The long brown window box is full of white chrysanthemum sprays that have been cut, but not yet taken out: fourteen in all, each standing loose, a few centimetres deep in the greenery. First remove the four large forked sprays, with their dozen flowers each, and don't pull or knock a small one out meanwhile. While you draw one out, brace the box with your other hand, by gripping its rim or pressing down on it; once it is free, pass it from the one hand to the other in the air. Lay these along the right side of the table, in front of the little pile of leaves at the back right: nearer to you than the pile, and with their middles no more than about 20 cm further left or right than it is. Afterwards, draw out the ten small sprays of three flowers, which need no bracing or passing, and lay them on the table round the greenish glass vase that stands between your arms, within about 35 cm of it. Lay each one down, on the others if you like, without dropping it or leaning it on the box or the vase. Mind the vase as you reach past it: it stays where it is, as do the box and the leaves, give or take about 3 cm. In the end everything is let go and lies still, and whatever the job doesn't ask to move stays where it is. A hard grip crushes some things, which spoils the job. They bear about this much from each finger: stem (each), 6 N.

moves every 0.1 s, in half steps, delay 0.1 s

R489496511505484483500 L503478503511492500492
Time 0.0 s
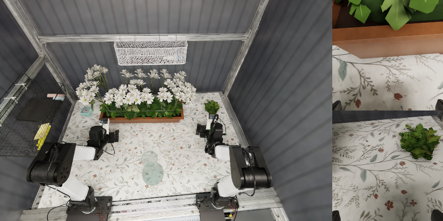C551 R565694385501545589600503498091 L418704379501555583600501497092

R479494524510470467500 L504456506522484499492
R470490535513456454500 L504434511533478499488
R464482543519450445500 L501414518544472499492
R459464550529446443500 L497398523550468500488
R457458554533444442500 L493396521552466501492
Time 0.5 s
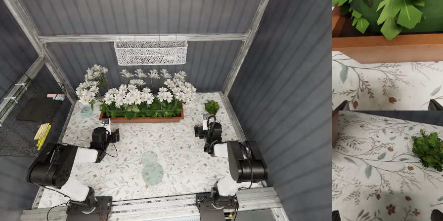C551 R562696388493544589597483516091 L421699379495547588600503504075

R458460552536446441500 L490394518552466501488
R456460551537446440500 L488394517551464502492
R457462549539448440500 L487396514550464504488
R457462549540448441500 L488400512550464504492
R458464547543448440500 L489404515548464505488
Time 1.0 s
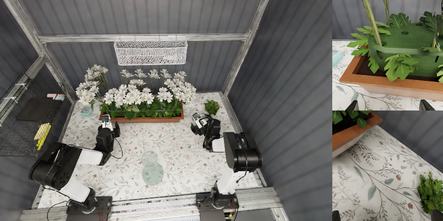C551 R554693396477534591576448539091 L423685382479522595598503520057

R459466545543450440500 L491400516549466508491
R460470542545450441500 L491416511539474506495
R463474541544450443500 L489438506527482503500
R465484535544450443489 L488460502517488501500
R468490530544450443489 L493474501511492500500
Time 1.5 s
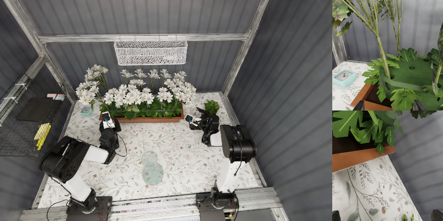C551 R547690404460525588540418541089 L422674384466503594594501534047

R471500522542450444482 L498480504508496501500
R471506516540448443488 L500484504506498501500
R474514510539446445481 L502488505
R475522507537446444487 L503494503
R482524501524460460493
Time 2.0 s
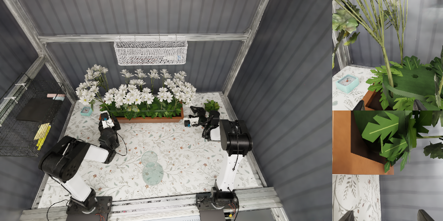C551 R543690409443520579499403524059 L421671384463499593593500537047

R487520494512474477500
R492514492505484489500
R495512496500490496500
R499512497499494497500
R502512501
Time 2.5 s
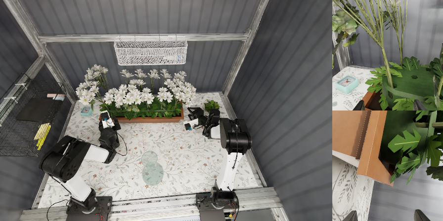C551 R540692408435522573483402514056 L422671384463498593593500537047

R502510501
R502506501
hold
hold
hold
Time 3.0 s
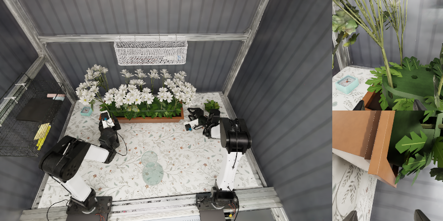C551 R541693408434523572482403515056 L422671384463498593593500537047

R482504507 L489508526501490492500
R462508512 L476514551505482483500
R448512515499500502488 L468520569507476479500
R442508514499500502488 L463524565504476480500
R454502515502502501493 L463520545503480484500
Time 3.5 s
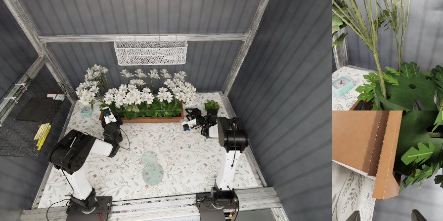C551 R536696409433524570482403515047 L421672393458498591591494542047

R477496514 L467514536503484488500
R492494509504506502500 L471512531504488491500
R497494507502506501500 L474512530503490493500
R496494505 L476510525501492494500
R496494505 L479508519501492494500
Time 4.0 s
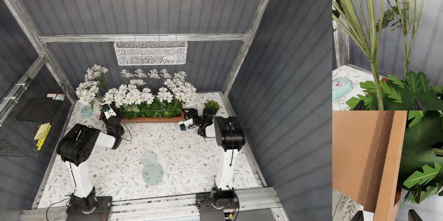C551 R532696410433524570482403515044 L418673401451497587587487548047

R494494504 L480506517501492494500
R494494504 L481510514500494496500
R495494502 L478512510499494497500
R499494502 L476512509499494497500
R500496500 L476508511499494497500
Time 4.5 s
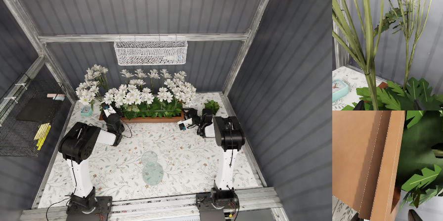C551 R532696411434523571482403515044 L417673404449497586585484550047

L479508508
L483508504
L487510501
L489512500
L489512500
L487512501
L489510500
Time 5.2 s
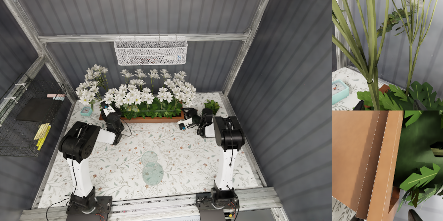C551 R532696411434523572482403515044 L415673405448497585584484551047

L491508501
L498504499
hold
hold
hold
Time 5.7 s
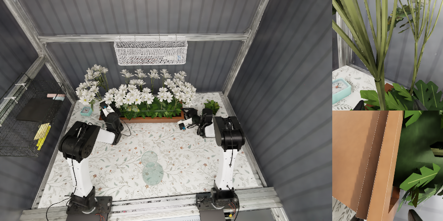C551 R532696411434523572482403515044 L414674405447498585584484552047

L494500498500500500482
L491502496500500500482
R499500497500500500463 L491502496500500500469
R501500498500500500463 L493502495499500502478
R501500498500500500483 L498502495499502502489
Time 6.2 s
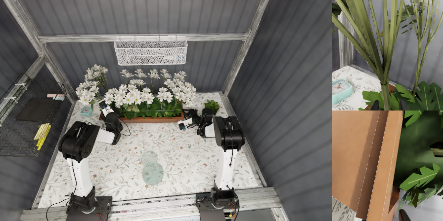C551 R532695411434523572482403515018 L413674405446498584583483553012

L500502496
L500502496
L500502496
L500502496
hold
